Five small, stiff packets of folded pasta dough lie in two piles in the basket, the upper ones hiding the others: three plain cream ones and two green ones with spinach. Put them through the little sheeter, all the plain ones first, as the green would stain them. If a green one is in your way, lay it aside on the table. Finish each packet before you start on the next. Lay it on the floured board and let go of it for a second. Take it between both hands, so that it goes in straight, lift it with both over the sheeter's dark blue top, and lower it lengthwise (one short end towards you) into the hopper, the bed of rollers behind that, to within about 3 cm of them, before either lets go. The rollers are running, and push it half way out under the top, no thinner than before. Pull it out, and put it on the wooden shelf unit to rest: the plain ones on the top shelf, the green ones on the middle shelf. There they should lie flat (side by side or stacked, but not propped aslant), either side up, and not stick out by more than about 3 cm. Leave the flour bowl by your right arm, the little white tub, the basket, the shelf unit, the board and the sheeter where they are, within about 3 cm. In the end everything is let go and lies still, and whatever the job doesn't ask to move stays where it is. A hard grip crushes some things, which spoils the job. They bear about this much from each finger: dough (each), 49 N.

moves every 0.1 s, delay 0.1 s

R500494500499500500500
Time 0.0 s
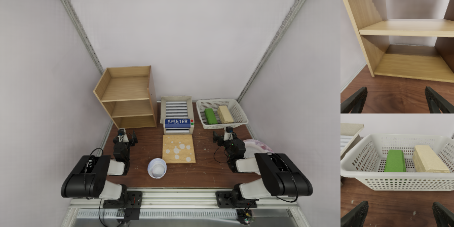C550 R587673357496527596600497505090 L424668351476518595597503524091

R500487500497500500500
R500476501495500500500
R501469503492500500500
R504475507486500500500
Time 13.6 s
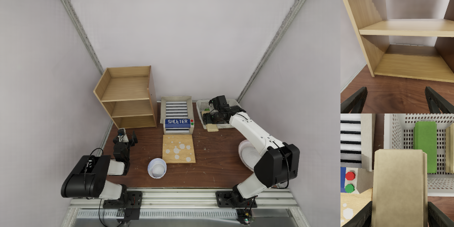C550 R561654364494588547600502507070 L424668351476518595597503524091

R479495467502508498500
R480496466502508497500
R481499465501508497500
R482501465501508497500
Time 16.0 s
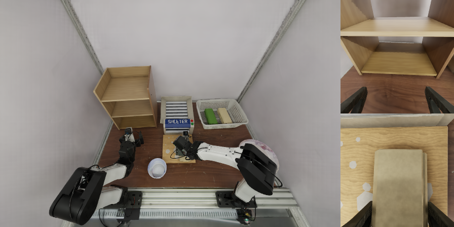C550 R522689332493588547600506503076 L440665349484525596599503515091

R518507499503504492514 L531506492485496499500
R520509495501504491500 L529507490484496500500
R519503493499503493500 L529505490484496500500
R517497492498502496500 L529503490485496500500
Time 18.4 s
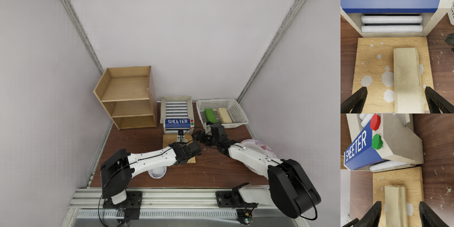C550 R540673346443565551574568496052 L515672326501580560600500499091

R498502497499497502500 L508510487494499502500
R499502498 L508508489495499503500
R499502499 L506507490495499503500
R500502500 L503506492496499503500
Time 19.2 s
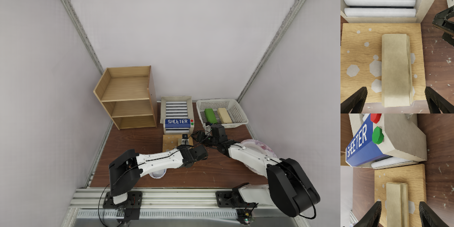C550 R539674345440564548572569498052 L521676321502584554600498499091

L501505494497500504500
L499503496498499504500
L496502497498499504500
L495502498499499504500
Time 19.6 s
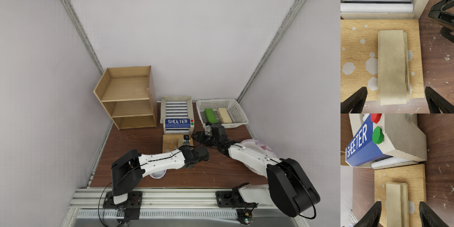C550 R539674345440564548572569498052 L523676320502585553600498499091

L495502498499500504500
L495502498499500504500
L496502498499500503500
L497502499
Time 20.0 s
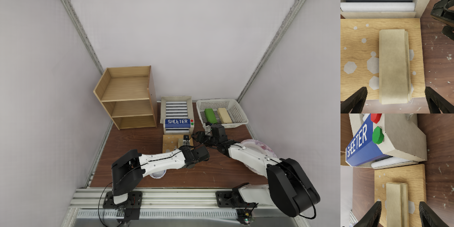C550 R539674345440564548572569498052 L522676320501585553600500499091

hold
hold
hold
hold
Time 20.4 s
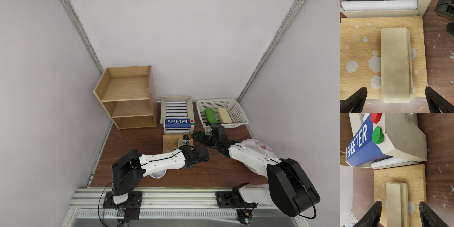C550 R539674345440564548572569498052 L521677320499585552600501499091

hold
hold
hold
hold
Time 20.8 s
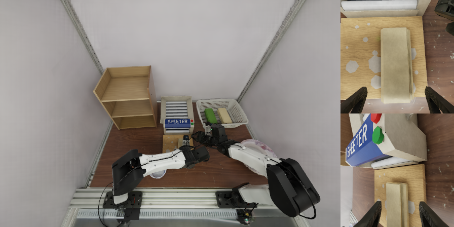C550 R539674345440564548572569498052 L521677320499585552600501499091

hold
hold
hold
hold
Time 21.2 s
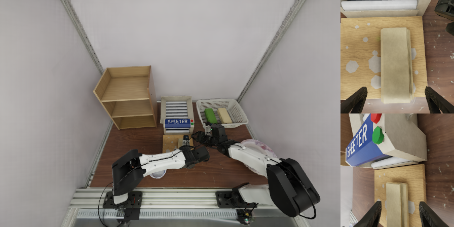C550 R539674345440564548572569498052 L521677320499585552600501499091

hold
hold
hold
hold
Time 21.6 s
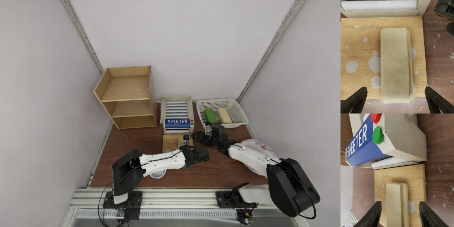C550 R539674345440564548572569498052 L521677320499585552600501499091

hold
hold
hold
hold
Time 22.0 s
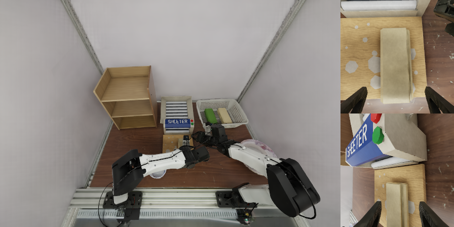C550 R539674345440564548572569498052 L521677320500585552600501499091

hold
hold
hold
hold
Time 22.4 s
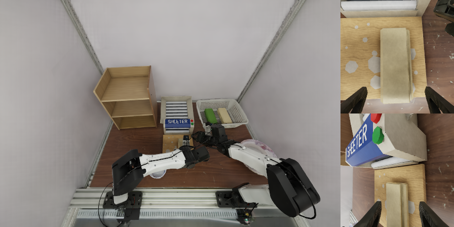C550 R539674345440564548572569498052 L521677320500585552600501499091

hold
hold
hold
hold
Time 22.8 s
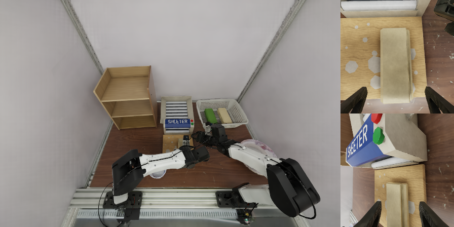C550 R539674345440564549572569498052 L521677320500585552600501499091

hold
hold
hold
hold
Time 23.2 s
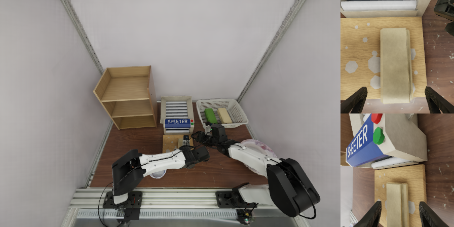C550 R539674345440564549572569498052 L521677320500585552600501499091

hold
L500504500
L500507499500498500500
L500515499
L500523498500497501500
L499529497500497501500
